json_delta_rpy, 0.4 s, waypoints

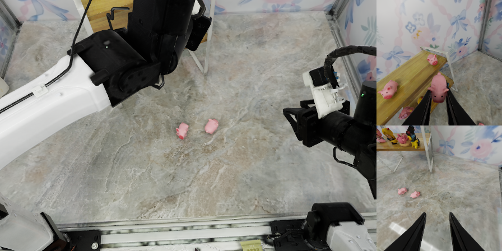R 242 -254 189, 74 32 -59, 38 -92 -2, 42. L 388 -22 359, 93 -26 -27, -35 -87 -35, 28. Camera -41 -4 701, 45 -2 -89, -5 -100 0

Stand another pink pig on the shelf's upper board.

{"right": {"position": {"x": 5.7, "y": -7.1, "z": 1.9}, "rotation": {"roll": -0.3, "pitch": -2.3, "yaw": -2.8}}, "left": {"position": {"x": 26.5, "y": 28.2, "z": 8.7}, "rotation": {"roll": -11.7, "pitch": 12.5, "yaw": 12.5}, "grip": 0.26}}
